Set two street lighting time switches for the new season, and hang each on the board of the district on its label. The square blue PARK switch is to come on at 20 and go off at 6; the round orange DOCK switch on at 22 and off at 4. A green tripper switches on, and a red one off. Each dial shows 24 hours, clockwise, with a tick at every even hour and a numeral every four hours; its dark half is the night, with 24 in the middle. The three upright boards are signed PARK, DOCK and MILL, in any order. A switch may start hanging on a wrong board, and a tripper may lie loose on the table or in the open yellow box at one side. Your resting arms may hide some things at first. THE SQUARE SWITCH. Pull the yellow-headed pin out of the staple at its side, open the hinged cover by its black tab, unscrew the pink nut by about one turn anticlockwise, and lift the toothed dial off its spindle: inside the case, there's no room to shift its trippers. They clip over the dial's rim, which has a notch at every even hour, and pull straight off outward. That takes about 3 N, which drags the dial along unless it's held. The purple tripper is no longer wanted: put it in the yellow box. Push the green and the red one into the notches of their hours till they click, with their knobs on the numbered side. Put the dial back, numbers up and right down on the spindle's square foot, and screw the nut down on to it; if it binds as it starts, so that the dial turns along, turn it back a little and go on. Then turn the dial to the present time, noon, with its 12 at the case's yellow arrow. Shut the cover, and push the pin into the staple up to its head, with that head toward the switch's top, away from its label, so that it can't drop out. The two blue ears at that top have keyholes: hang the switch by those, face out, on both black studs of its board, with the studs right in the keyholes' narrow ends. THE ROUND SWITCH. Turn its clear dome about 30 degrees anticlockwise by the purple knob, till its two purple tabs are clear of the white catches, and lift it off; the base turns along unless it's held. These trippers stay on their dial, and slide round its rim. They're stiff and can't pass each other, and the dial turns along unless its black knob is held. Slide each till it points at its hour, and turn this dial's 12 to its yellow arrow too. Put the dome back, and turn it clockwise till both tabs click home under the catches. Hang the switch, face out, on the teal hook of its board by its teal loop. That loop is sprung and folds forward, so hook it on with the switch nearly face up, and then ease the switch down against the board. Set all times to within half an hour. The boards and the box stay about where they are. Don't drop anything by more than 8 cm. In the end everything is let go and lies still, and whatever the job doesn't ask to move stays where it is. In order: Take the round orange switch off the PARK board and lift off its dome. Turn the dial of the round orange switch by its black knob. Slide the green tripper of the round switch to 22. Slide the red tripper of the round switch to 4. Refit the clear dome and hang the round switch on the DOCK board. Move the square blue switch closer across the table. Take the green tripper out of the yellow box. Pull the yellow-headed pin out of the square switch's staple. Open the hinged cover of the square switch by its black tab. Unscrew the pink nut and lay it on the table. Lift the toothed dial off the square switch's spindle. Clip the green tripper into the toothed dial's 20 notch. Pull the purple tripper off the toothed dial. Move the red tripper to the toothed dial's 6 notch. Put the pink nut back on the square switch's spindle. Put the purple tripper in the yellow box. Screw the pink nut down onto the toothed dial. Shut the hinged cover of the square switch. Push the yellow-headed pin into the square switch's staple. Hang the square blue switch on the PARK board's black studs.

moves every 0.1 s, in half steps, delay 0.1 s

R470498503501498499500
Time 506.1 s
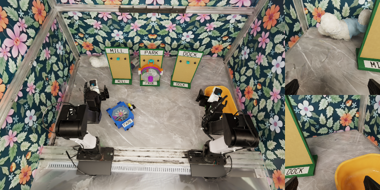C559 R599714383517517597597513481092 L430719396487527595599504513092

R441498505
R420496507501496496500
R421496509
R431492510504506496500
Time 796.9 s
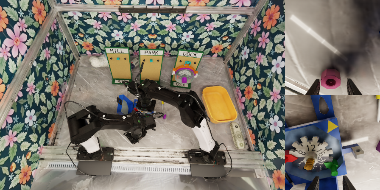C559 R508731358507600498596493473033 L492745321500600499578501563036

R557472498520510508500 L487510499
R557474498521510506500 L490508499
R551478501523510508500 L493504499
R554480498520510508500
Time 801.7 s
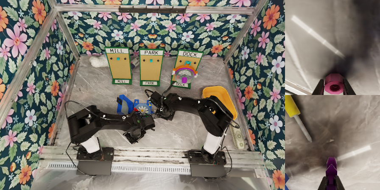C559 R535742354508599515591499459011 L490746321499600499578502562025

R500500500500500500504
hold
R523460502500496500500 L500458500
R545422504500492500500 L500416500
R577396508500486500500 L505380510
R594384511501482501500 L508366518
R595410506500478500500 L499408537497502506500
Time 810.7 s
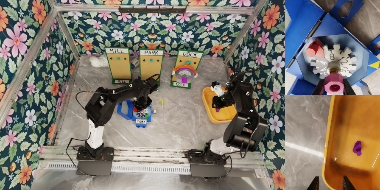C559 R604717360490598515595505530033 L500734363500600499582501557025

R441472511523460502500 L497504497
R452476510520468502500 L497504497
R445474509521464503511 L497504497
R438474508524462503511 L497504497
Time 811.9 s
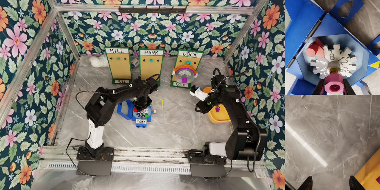C559 R579714356476596516571506570052 L500734363500600499582501557025

R475478521521484503500 L497504497
R481478521521486503500 L497504497
R481478521520488505500 L497504497
R480478522519488504500 L497504497
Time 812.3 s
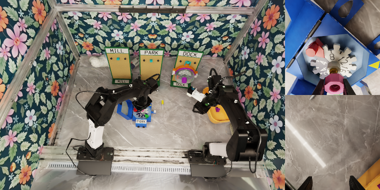C559 R575714355474595515566506575052 L500734363500600499582501557025

R480478522519488504500 L497504497
R484478523520490502500 L497504497
R491478524520494502500 L497504497
R495478526520496502500 L497504497
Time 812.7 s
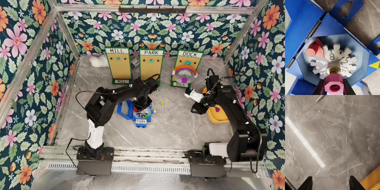C559 R573714355473595514562506578052 L500734363500600499582501557025

R498480526519498504500 L497504497
R498480526519498504500 L497504497
R497480524519498504500 L497504497
R499482521516498501500 L497504497
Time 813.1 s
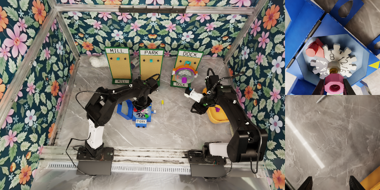C559 R572713355472595516562505579052 L500734363500600499582501557025

R501488514510498501500 L497504497
R502494510 L497504497
R500496506 L497504497
L497504497
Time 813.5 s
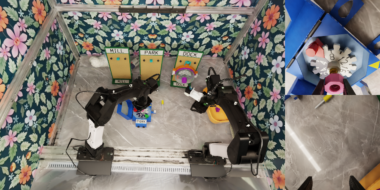C559 R572712357471593521560501580052 L500734363500600499582501557025

L497504497
L497504497
L497510497
L497516497
L497514497
L496514496
L496514496499542501500
L496514496497584503500
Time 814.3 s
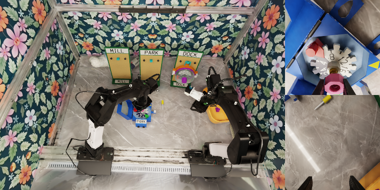C559 R572711357471593521560501580052 L500734363500600499583500556025

L496514496497620503500
L496514499497638503500
L496514499499562501500
L496514502499482501500
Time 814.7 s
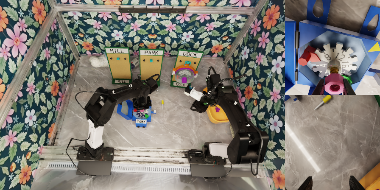C559 R572711357471593521560501580052 L500734363500600498599500511025

L496514502499416501500
L497514500499380501500
L497514500499404501500
L499512499499436501500
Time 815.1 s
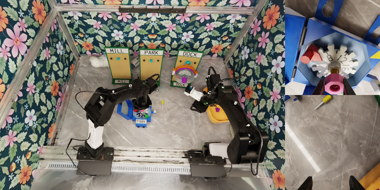C559 R572711357471593521560501580052 L499735363500600499592500538025

L501504499499508501500
L501504499499566501500
L501506499499610501500
L501506499499634501500
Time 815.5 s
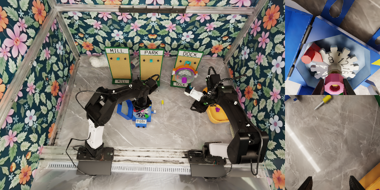C559 R572711357471593521560501580052 L499735363500600499593500537025

L500506497499646501500
L500506497500652503500
L500506497500656503500
L499508499500658503500
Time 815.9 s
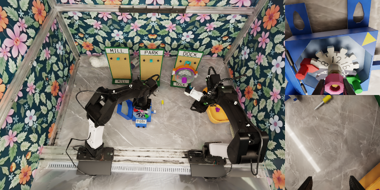C559 R572711357471593521560501580052 L500736363501600499596499472025

L499508499500658503500
L499508499500658503500
L499508499500658503500
L499508499500658503500
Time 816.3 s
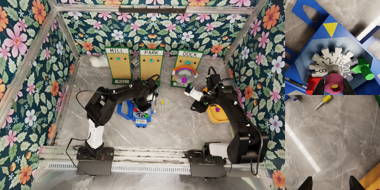C559 R572711357471593521560501580052 L500736363501600498552498415025

L499508499502658504500
L497508500502660504500
L497508500502660504500
L497508500502660504500
